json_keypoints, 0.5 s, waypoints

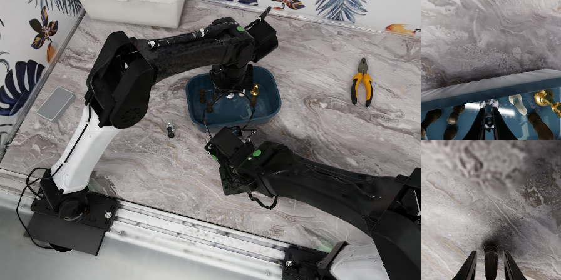R 162 -65 25, 20 9 -97, 44 -90 0, 31. L 403 14 40, 21 6 -97, 25 -97 0, 10. Camera -49 -50 722, 39 11 -92, 25 -97 -1
{"right": {"points": [137.5, -76.2, 142.3, 150.9, -42.2, 25.3, 172.9, -87.8, 25.5]}, "left": {"points": [377.3, 7.1, 157.3, 406.8, -0.6, 40.3, 399.3, 28.9, 40.4]}}

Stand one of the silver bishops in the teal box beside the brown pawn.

{"right": {"points": [137.6, -76.1, 142.4, 157.7, -55.7, 25.4, 166.4, -73.7, 25.5]}, "left": {"points": [377.7, 8.6, 157.2, 409.9, -4.8, 40.4, 399.1, 37.0, 40.6]}}
